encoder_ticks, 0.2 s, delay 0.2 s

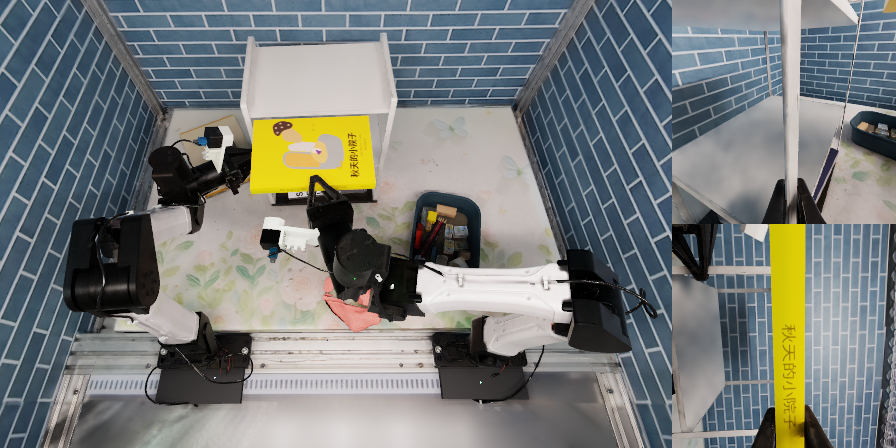R joints 78 81 56 30 60 -95, 223 42 348, 95 31 4, -4 0 100, 15. L joints 5 93 39 54 64 0, 386 182 227, 50 -87 -1, -87 -50 0, 7. Camera -110 9 845, 46 0 -89, -1 -100 0
2941,2974,2685,2389,2727,972,15,2100,3106,2496,2658,2778,2052,7

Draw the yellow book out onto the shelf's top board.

2875,2965,2886,2334,2648,866,0,2100,3106,2496,2658,2778,2052,0
